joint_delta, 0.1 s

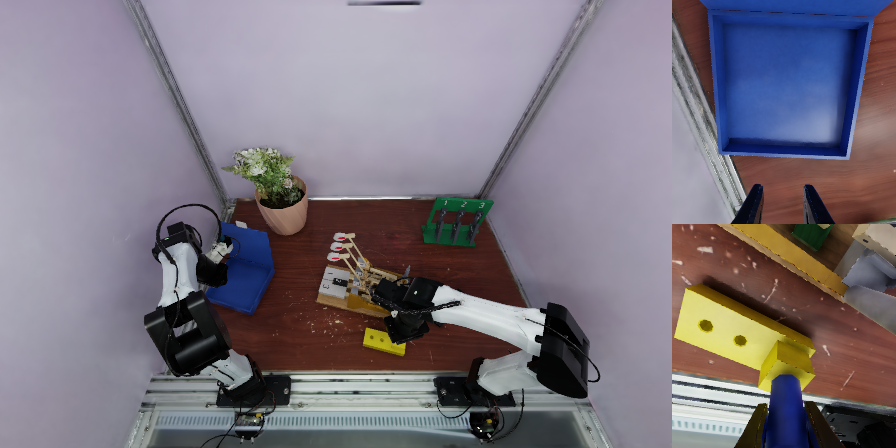R joints 58 83 59 -67 0 41, 123 -108 91, -1 -1 -100, 27 -96 1, 23. L joints 30 90 76 -68 8 46, 276 437 142, 19 -6 -98, -29 -96 0, 24. Camera -123 67 884, 64 1 -77, 0 -100 -1

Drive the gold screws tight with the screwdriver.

R501444483497501501489 L500500500500500500501
